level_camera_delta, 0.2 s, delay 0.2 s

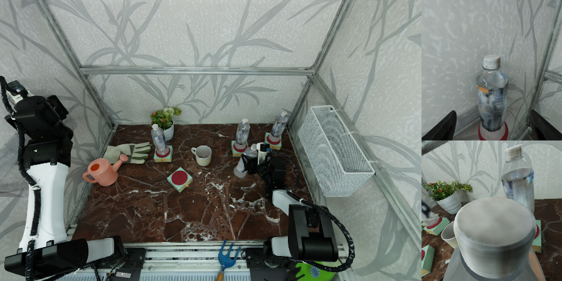R 180 727 505, -46 22 86, 88 28 39, 52. L -551 386 447, -79 1 61, 61 1 79, 84. Camera 896, 1 77 63, 100 -1 0

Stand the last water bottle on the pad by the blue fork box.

R381498529453502571459 L500500500500500500501
